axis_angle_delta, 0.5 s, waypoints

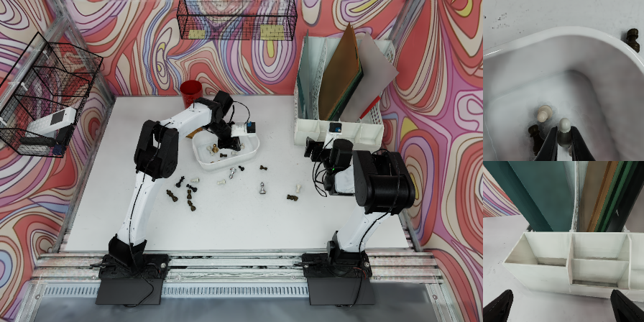R 413 -306 96, 94 6 -32, 2 -99 -11, 90. L 432 -6 36, -2 -48 -88, -100 0 2, 15. Camera -196 -28 879, 56 1 -83, 0 -100 -1

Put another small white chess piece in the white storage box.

right position: 0.0 0.0 0.0
left position: 0.2 -0.9 0.1; rotation: -0.95 -0.15 -0.27 3.6; gripper: 0.8
